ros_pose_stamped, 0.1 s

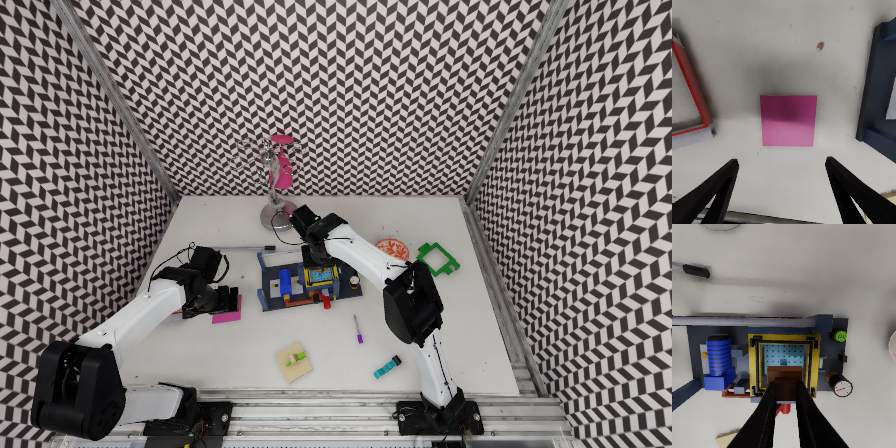R 374 -11 112, 28 7 -96, 19 -98 -2, 21. L 256 277 69, 20 6 -98, 16 -99 -3, 90. Camera -107 -60 880, 63 0 -77, 0 -100 -1
right_pose: {position: {x: 0.3737, y: -0.0114, z: 0.1117}, orientation: {x: -0.985, y: -0.091, z: -0.146, w: 0.021}}
right_gripper: {position: 0.0208}
left_pose: {position: {x: 0.2560, y: 0.2770, z: 0.0695}, orientation: {x: -0.991, y: -0.078, z: -0.105, w: 0.024}}
left_gripper: {position: 0.0895}

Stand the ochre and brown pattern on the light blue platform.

right_pose: {position: {x: 0.3748, y: -0.0083, z: 0.0859}, orientation: {x: -0.986, y: -0.084, z: -0.144, w: 0.016}}
right_gripper: {position: 0.0100}
left_pose: {position: {x: 0.2661, y: 0.2726, z: 0.0656}, orientation: {x: -0.989, y: -0.072, z: -0.127, w: 0.007}}
left_gripper: {position: 0.0901}
